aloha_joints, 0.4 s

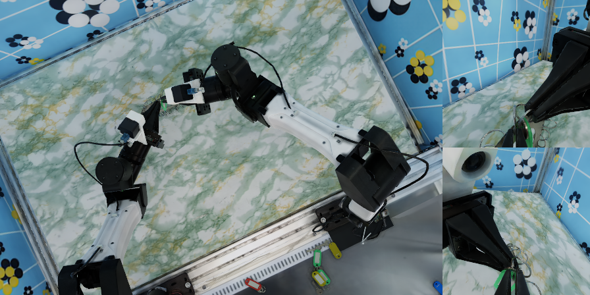R joints 23 120 83 14 -48 -29, 462 30 175, 27 93 -26, 95 -23 20, 3. L joints -17 116 52 63 32 0, 463 64 155, 65 -76 -3, -76 -65 1, 2. Camera 281 -23 815, 4 -2 -100, -42 -91 0
[-0.300, 2.020, 0.910, 1.095, 0.558, -0.005, 0.02, 0.406, 2.092, 1.455, 0.243, -0.839, -0.509, 0.03]

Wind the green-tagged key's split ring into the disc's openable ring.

[-0.297, 2.020, 0.911, 1.095, 0.572, -0.003, 0.00, 0.405, 2.100, 1.474, 0.230, -0.838, -0.508, 0.00]
